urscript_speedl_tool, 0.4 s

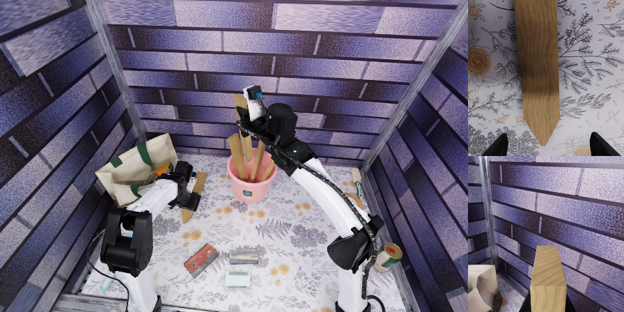R 28 399 607, -49 -2 87, 87 -11 49, 18. L -189 804 509, 2 96 28, 97 5 -23, 72. Camera 885, 0 71 70, 100 -1 0

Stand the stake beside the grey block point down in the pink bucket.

speedl(in_tool([-0.001, 0.000, -0.002, -0.01, 0.01, 0.00]), a=5) # right
rq_move(255) # right
speedl(in_tool([0.045, -0.004, 0.037, 0.02, 0.00, -0.02]), a=5) # left
rq_move(63) # left
